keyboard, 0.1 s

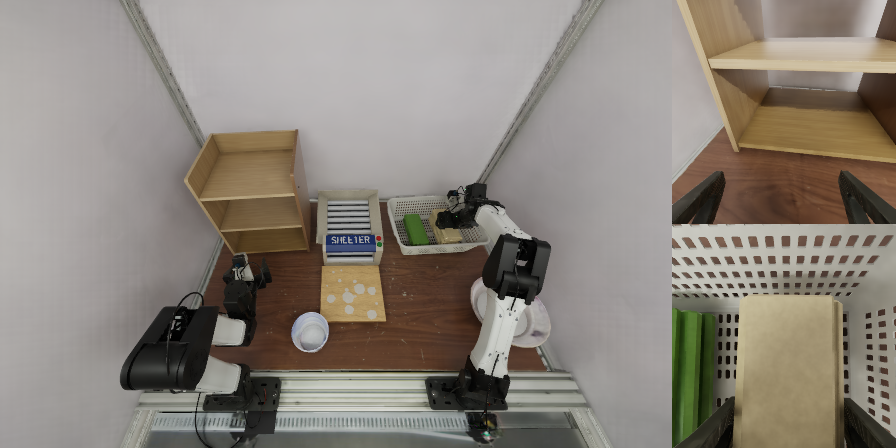R 446 721 600, -3 87 49, 100 1 4, 70. L -306 683 395, -22 17 96, 98 3 22, 90. Camera 795, -1 77 64, 100 1 0

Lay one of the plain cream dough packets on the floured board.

R> r15 s1 x7
